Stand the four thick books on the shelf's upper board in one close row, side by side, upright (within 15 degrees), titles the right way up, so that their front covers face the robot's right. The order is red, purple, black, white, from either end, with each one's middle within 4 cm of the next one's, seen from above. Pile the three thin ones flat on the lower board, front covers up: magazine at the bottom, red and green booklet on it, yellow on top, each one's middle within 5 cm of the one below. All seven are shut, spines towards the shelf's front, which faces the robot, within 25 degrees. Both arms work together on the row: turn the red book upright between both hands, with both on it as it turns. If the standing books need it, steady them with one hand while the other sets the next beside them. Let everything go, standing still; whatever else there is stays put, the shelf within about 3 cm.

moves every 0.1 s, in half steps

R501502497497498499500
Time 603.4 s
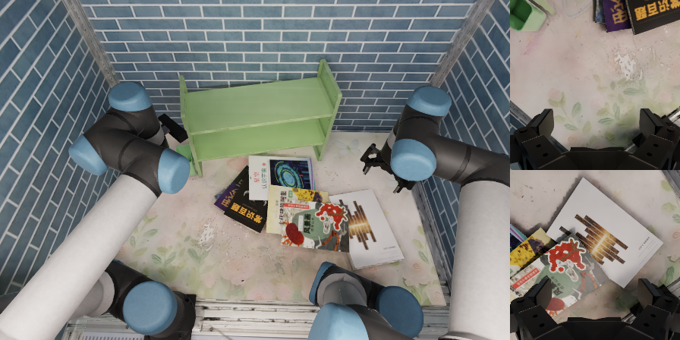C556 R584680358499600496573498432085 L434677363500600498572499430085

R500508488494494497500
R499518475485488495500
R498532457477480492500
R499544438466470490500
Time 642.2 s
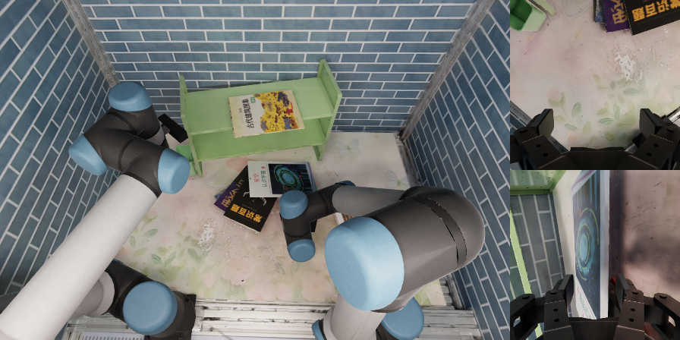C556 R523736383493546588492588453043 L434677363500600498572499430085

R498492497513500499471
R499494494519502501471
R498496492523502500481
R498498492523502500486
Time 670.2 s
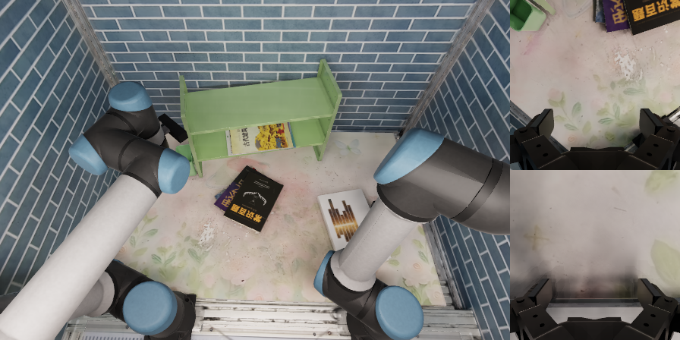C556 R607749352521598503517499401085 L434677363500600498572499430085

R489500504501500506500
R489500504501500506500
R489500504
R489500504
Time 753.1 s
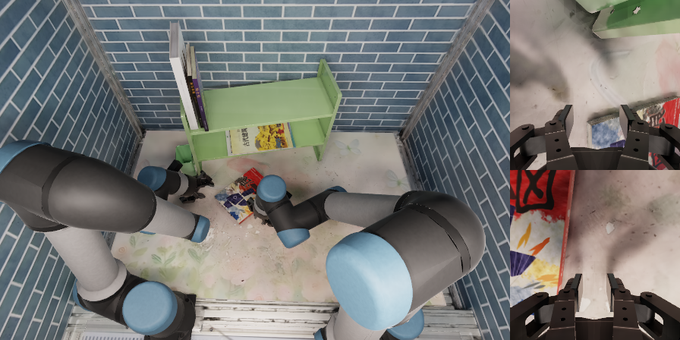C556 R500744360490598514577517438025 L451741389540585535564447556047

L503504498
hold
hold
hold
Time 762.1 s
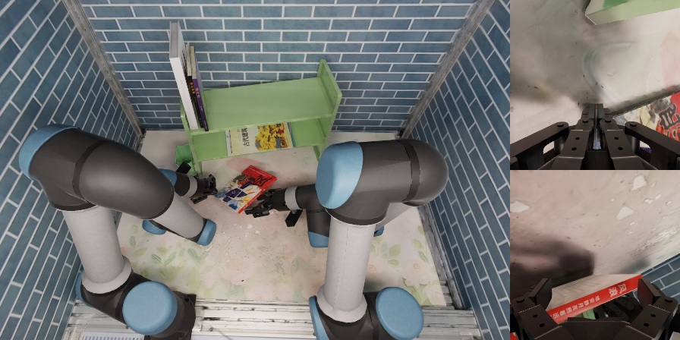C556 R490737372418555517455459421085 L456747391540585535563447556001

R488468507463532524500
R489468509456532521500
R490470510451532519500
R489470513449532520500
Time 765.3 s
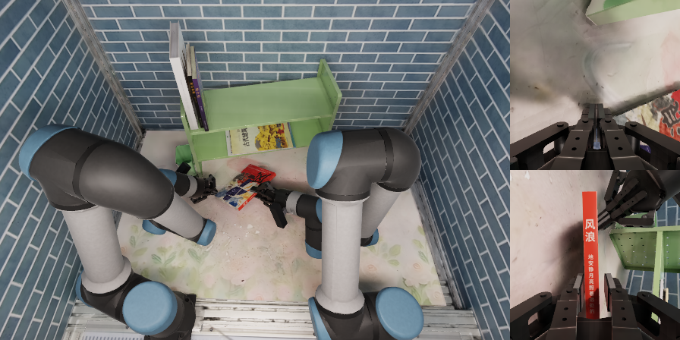C556 R494732382425544549469411532018 L456747391540585535563447556001

R503502494495502503479
R501502495497502502486
R501500495498500501486
R501500495498500501486
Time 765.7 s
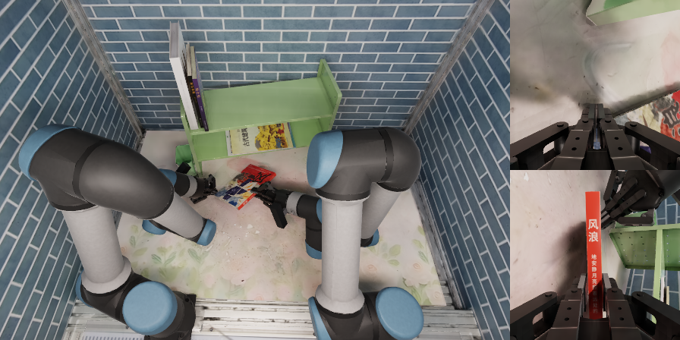C556 R495732382425544549470411534014 L456747391540585535563447556001

R500502496
hold
hold
R512486481 L502472503504502491499
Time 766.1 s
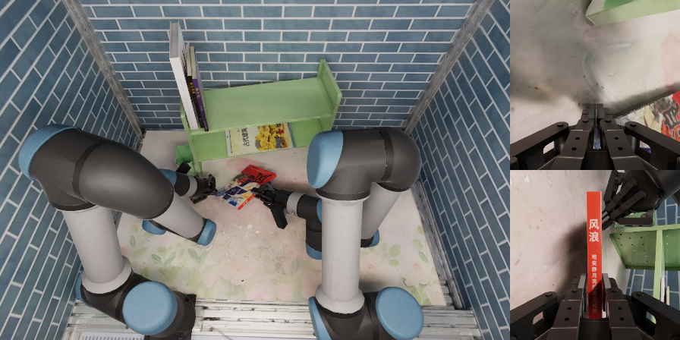C556 R495732381424544549470411534014 L456747391540585535563447556001

R527470466 L503444505510502481499
R533456453 L504422507513502471499
R534444448 L503408510517502465499
R529440451504514500490 L502406511519502461499
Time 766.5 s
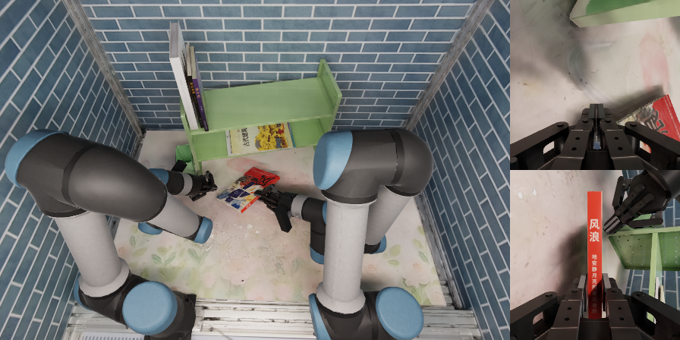C556 R498728376424544548470411535014 L457739392549578538558438553001

R524440454509530499490 L501408509518502459499
R514442460513544499490 L497414511520502458499
R507444464516554500490 L497418511520502458499
R494444469517558502490 L494428513520502458499
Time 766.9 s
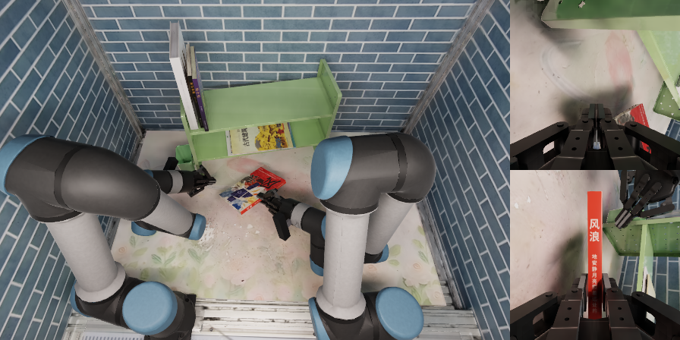C556 R500722371433543561475410537014 L457729393562566544546425547001

R484446472518560503490 L494434513520502458499
R475450477518556503490 L491446512519502461499
R469454483518554503490 L491456512518502464499
R468458489516546504490 L490466510514502469499
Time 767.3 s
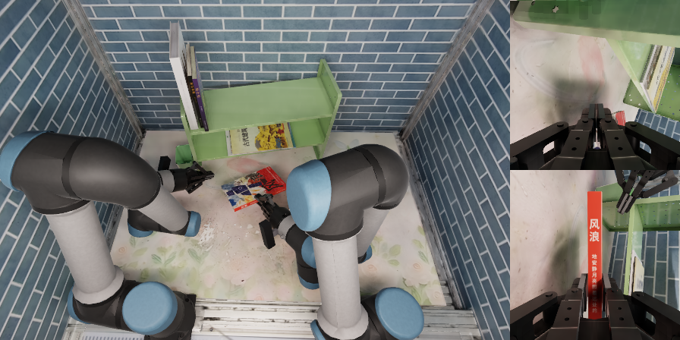C556 R498718368448540575483409537014 L456722394571553547535416541001

R464462493516542504490 L489474509513500471540
R460466495514540504490 L489480509513500474540
R457468497514538504490 L489484509513500474540
R462472499511532503490 L491488508511500480540
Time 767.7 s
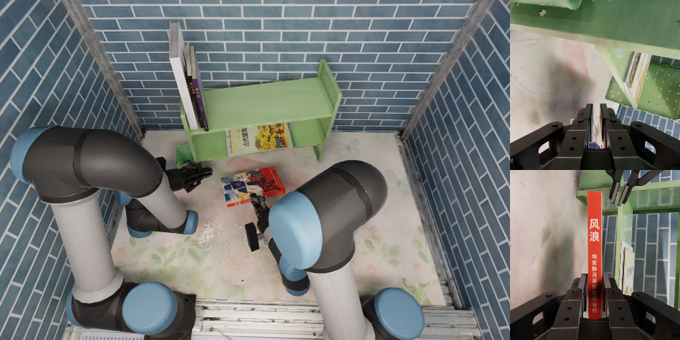C556 R494715367462535586490407534014 L455719395577541550524410536009

R461476500511530503490 L491492508510502481534
R462480501510526501490 L491496508509502483520
R463482503508524502490 L491498508507502484506
R463484503508524502490 L492498507507500484500
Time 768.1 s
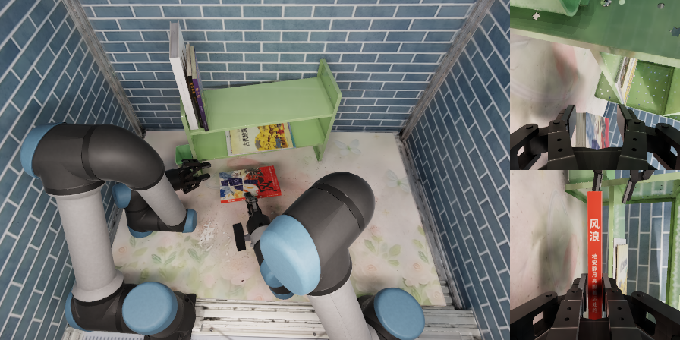C556 R489713367474532591495405531014 L454717396580532551517407532042

R465486504508522502490 L491500505505500485500
R467488503505518501490 L493500504505500488500
R470490504505516501490 L493502504505500488500
R472490504505514501490 L493502504504500491500
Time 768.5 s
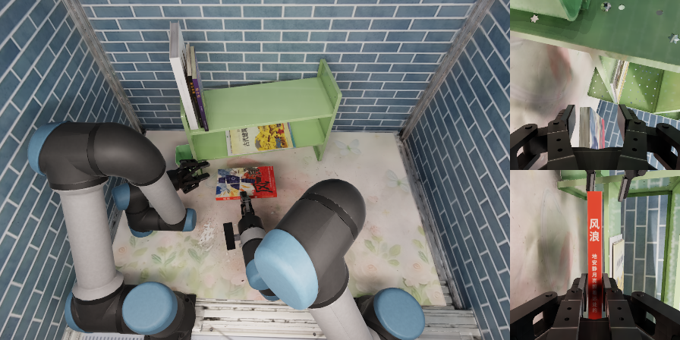C556 R486712367480530593497405530014 L454717397582527551512405530043

R474492503505512501490 L493502504504500491500
R477492504504512500490 L495502503503500494500
R477492504504510500490 L495504503503500494500
R480492505503510501490 L495504503503500494500
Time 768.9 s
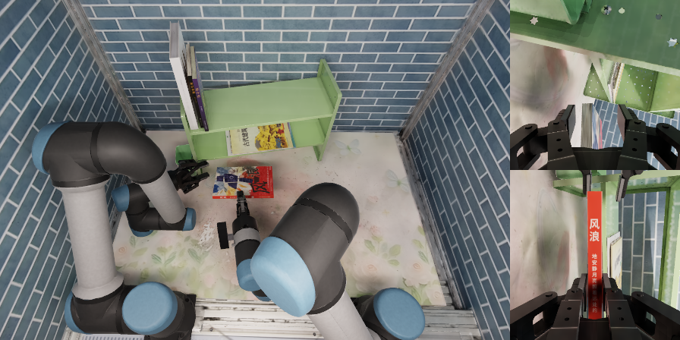C556 R483712367486528595499404528014 L453717397583523551508405529043

R481492504503508501490 L496504505503500494500
R483494503503508501490 L496504505
R483494503503508501490 L497502502
R485494502503506501490
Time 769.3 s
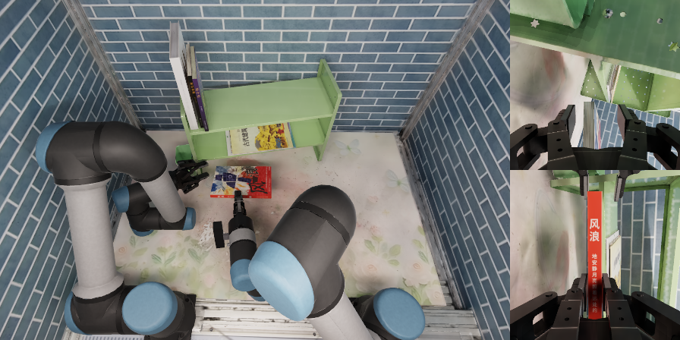C556 R482712368489528595500404528014 L453717397583520552506404527043

R486494504503506501490 L498502501501500497500
R488494503
R488494503503504501490 L498502501
R488494503 L498502501501500497500
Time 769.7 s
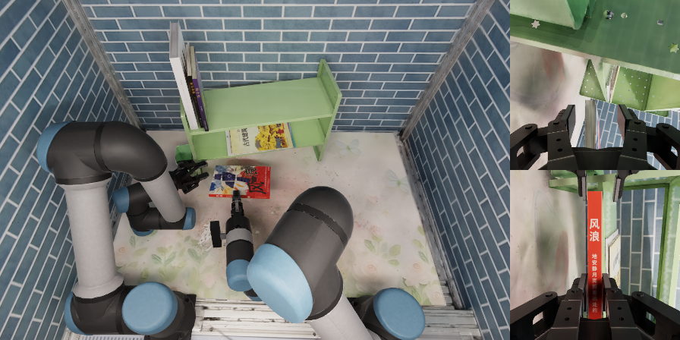C556 R480712368491527596500404527014 L452717397583519552505404527043

R488494503503504501490 L498502501
R489494502503506501490 L498500501502500496500
R489494502503506501490 L498500501
R489494502503506501490
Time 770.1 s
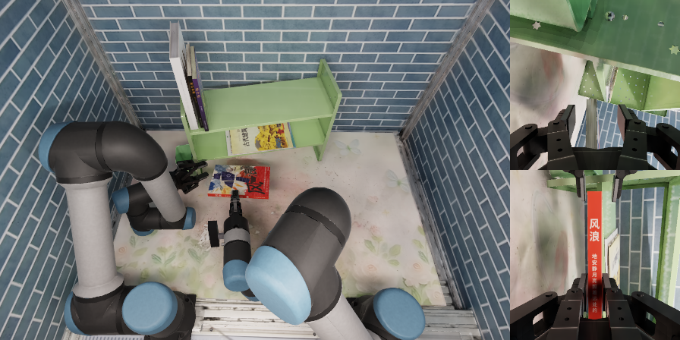C556 R479711368492527596501404527014 L452718398584517552504404526043

R489494502 L498500501
R488494503 L498500501501500497500
R489494502503504501490
R492494502
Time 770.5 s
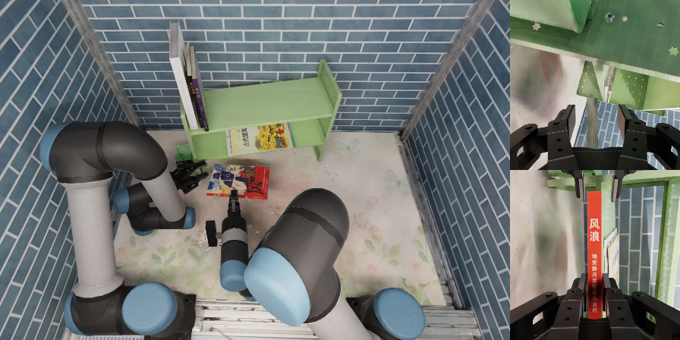C556 R479711368494526596501404526014 L452718398584516552503403526043

R494494501
R494494501
R496494500
R496494500
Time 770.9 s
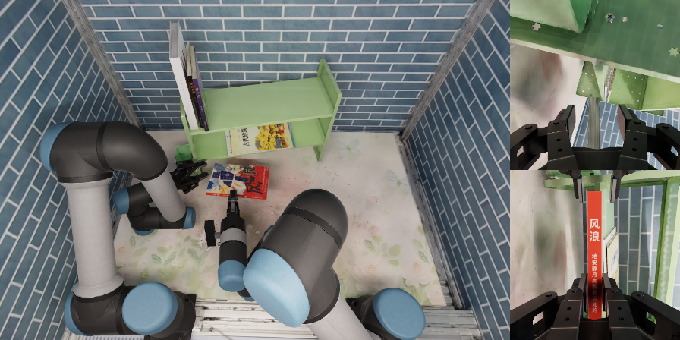C556 R478711368495526596502403526014 L452718398584516552502403526043

R498496501
hold
hold
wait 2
L507500500500500500491
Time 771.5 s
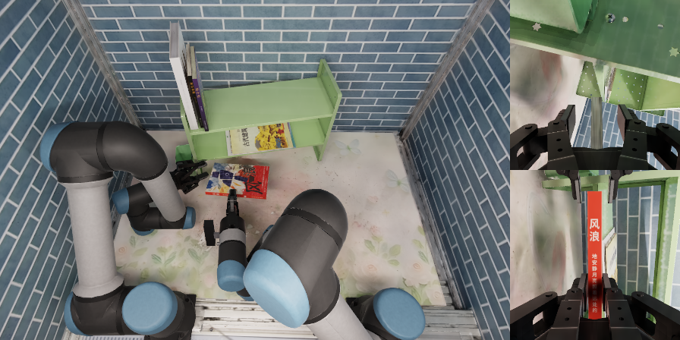C556 R478711368495525597502403525014 L452718398584516552502403526043

L512500500500500500491
L523500500500500500491
L531500501
L537500500
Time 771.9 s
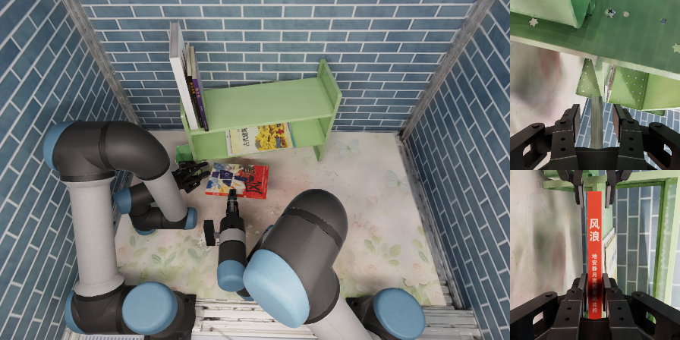C556 R478710368495525597502403525014 L454718398584516552502403526034

L539500500500502500500
L541502499
L541502499
L531502498500502500466
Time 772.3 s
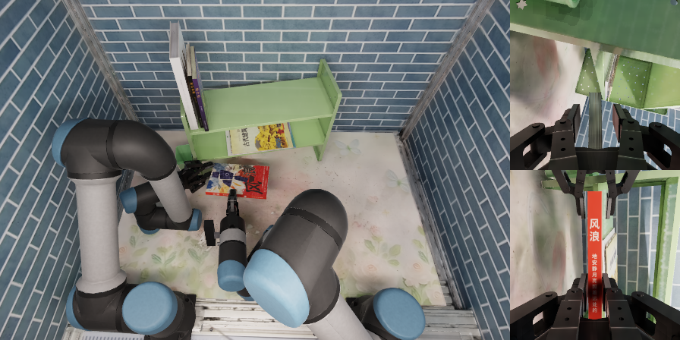C556 R478711368495525597502403526014 L458718398584516551503403526034

L522502499500502500466
L513502499500502500466
L508502498
L504500500500500500474
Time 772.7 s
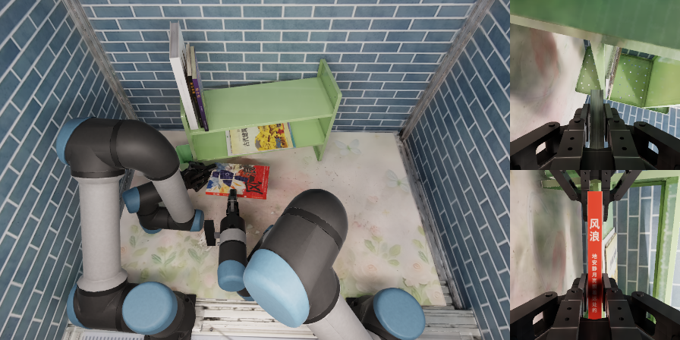C556 R478711368495525597502403526014 L460718398585516551503403526013

L503500498500500500487
L503500498500500500487
L502500499499500498487
hold
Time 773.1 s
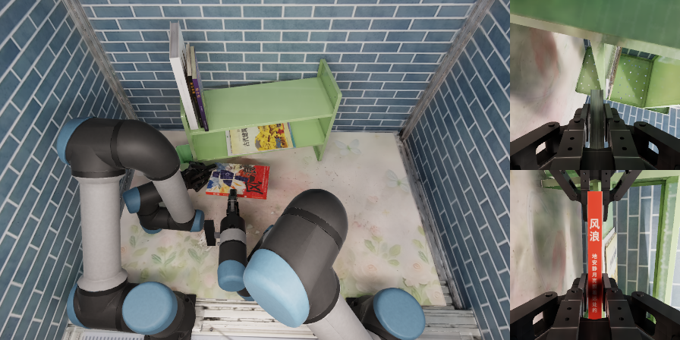C556 R478711368495525597502403525014 L460718398584516551503403526013

hold
hold
hold
hold
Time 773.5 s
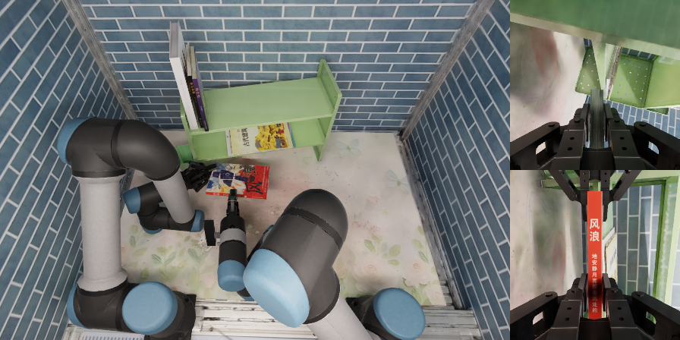C556 R478711368495525597502403525014 L460718398584516551502404526013

hold
R505472501502500515490 L506458503505502516490
R514444504506502531490 L513420506508502530490
R520418507510502545490 L520382511512504544490
R526402508512502553490 L525356511514504552490
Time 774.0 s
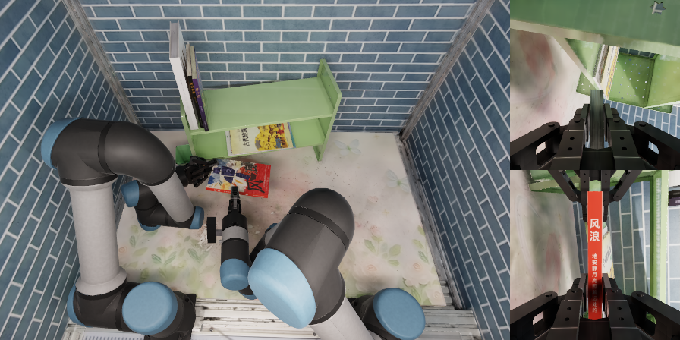C556 R479707369494524597509403524014 L462712399583521551509404525013

R528392509512502557490 L529344511514504556490
R528388509513502559490 L530338508514504561490
R530386508513502562490 L532336507514504561490
R530386508513502562490 L535336505515504563490
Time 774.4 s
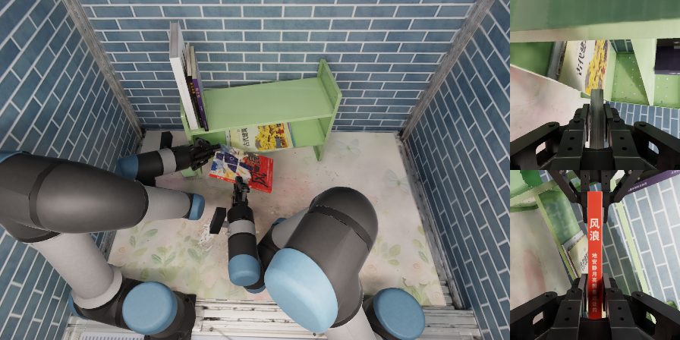C556 R483693370490515598535408518014 L466692401576540551535408519013

R530386508514502564490 L538334506515504563490
R530386508514504564490 L541334504515504563490
R530384508515504563490 L544334504515504563490
R530384508515504563490 L546334503515504563490
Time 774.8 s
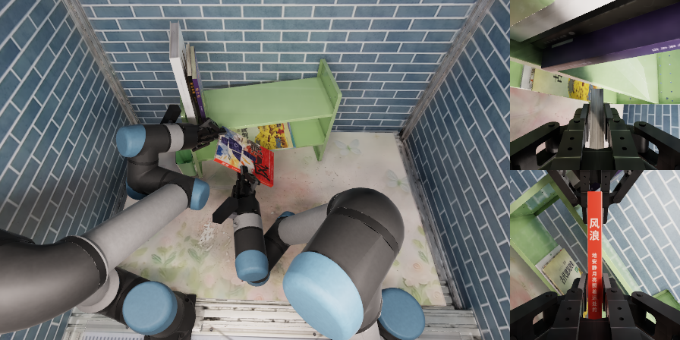C556 R487680372489507599558419512014 L472673402565555553558420513013

R530384508515504563490 L549336501515504563490
R528384509515502563490 L550338503515504563490
R529384511515502563490 L554340501515504563490
R529384511515502563490 L555340503514504561490
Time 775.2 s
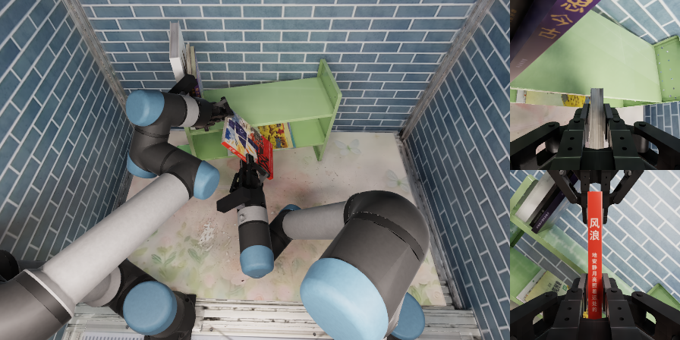C556 R491666373490499600577436507014 L479654403550567555577437508013

R529384511514502564490 L558342501514506561490
R529384511514504564490 L560346500514506561490
R527384510514504564490 L563348501514506561490
R528384512515504563490 L564352500515506563490
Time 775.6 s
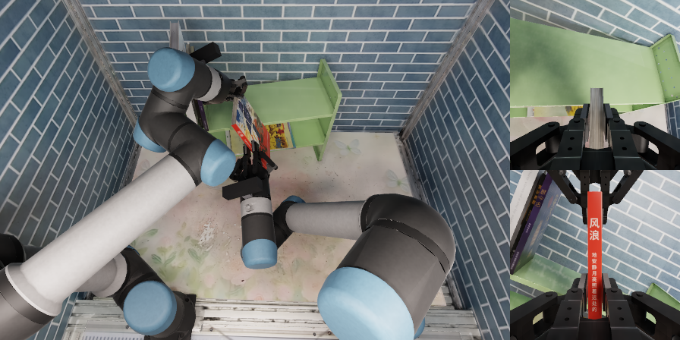C556 R494653374493491599591458502014 L486637404532575558591458503013

R528386512514504561490 L567356500515504563490
R528386512514504561490 L567358500515504563490
R528388512514504561490 L570364501514504561490
R528388512513504562490 L572366500514506561490
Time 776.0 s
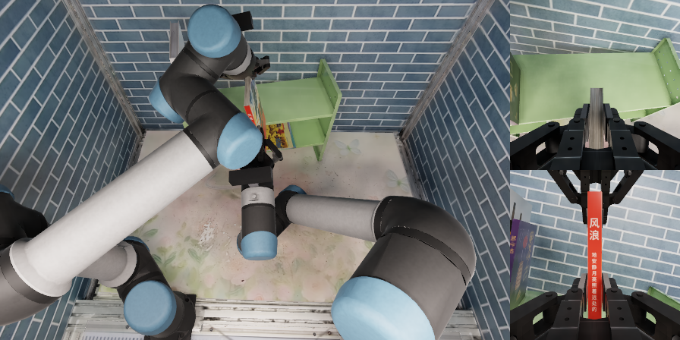C556 R497640376498484599598482499014 L495620404513578562599483500013

R522414510511504547490 L555398498513504546490
R516440507507502533490 L537430500509504532490
R509464504504502519490 L520458498506502518529
R505480501502500511490 L509478499503502510529
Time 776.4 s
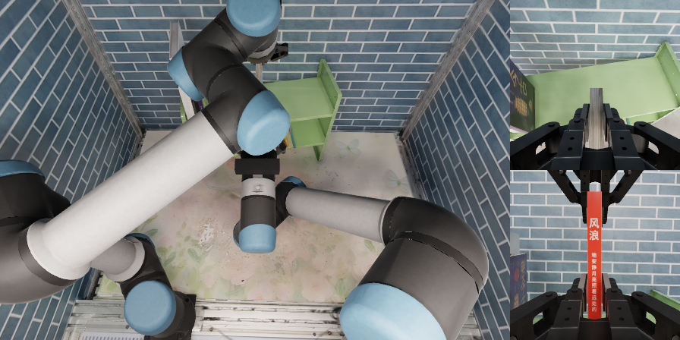C556 R499632376502480598600498498014 L500611404502576565600499498013

R503488501 L502488499502500503529
R503492501 L500492500501500502529
R501494502 L498494501500500500526
R500496500 L498498501500500500511
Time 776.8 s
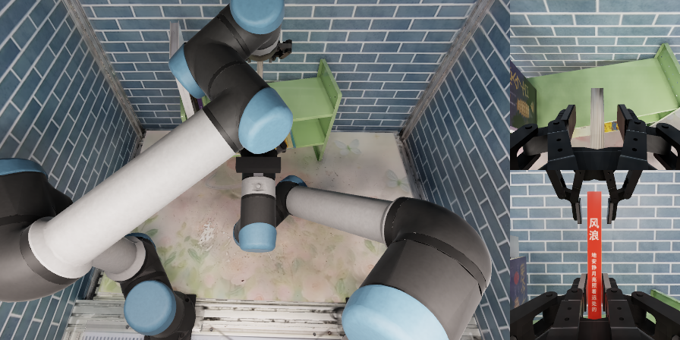C556 R500631377502480598600500498014 L501609404501576565600500498042

hold
hold
hold
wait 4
L498492497
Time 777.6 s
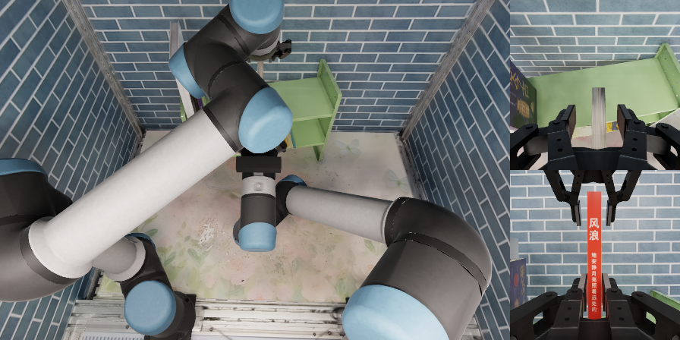C556 R500631377502480598600500498014 L501609404501576565600500498042

L499484494
L499480494
L499474491
L501474490
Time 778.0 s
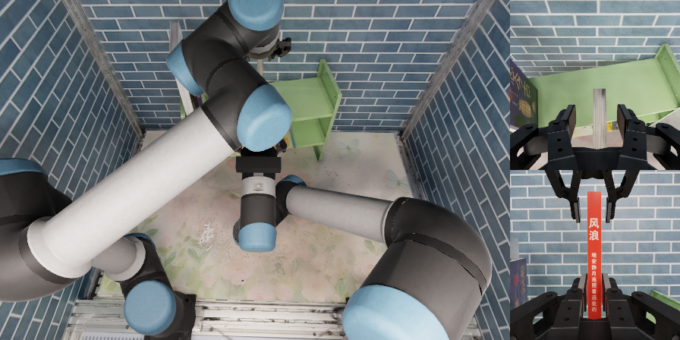C556 R500631377502480598600500498014 L500608404501576565600500498042

L501474490
L502474492
L502476492
L503478494
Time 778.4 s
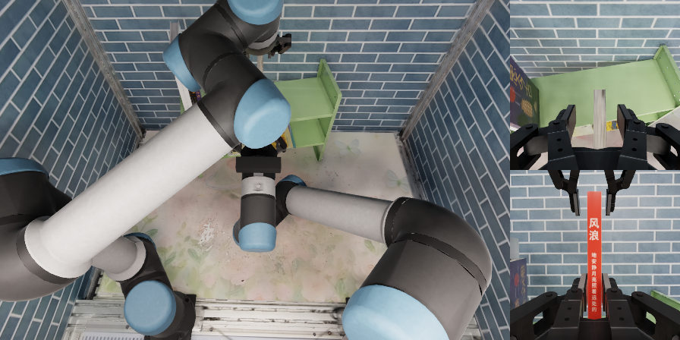C556 R500631377502480598600500498014 L500605403502576565600500498042

L503482494
L503484494
L502486496
L502486496
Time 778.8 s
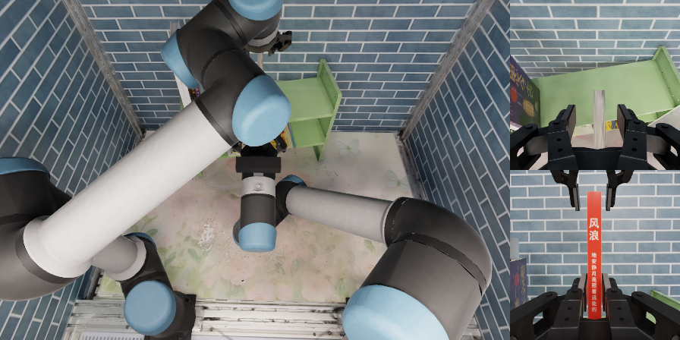C556 R500631377502480598600500498014 L500603402502576565600500498042

L502486496
L502486496
L502488496
L504488495
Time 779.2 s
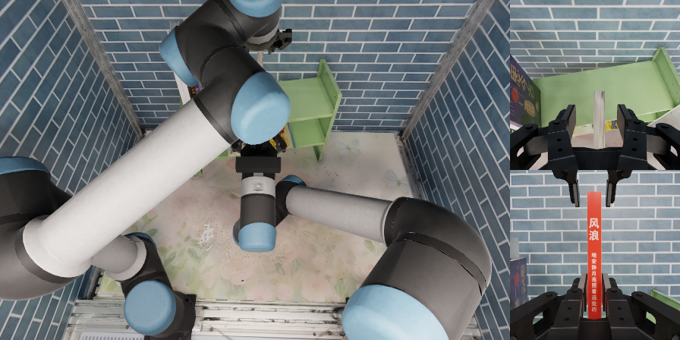C556 R500631377502480598600500498014 L500602402502576565600500498042

L504490495
L504490495
L502490496
L502488496
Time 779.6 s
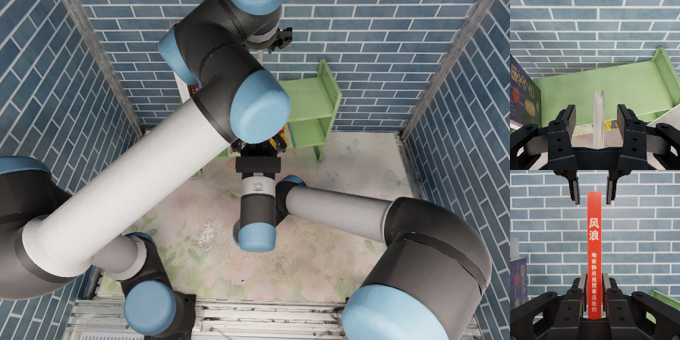C556 R500631377502480598600500498014 L500601401502576565600500498042

L502488496
L502488496
L502490496
L503490498
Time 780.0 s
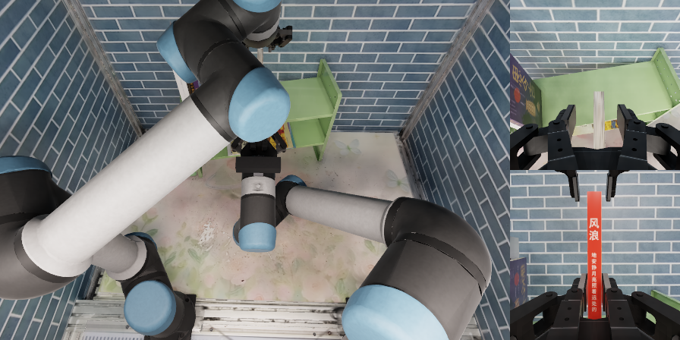C556 R500631377502480598600500498014 L500600401502576565600500498042

L503492498
L503494498
L503496498
L503496498
L502498499
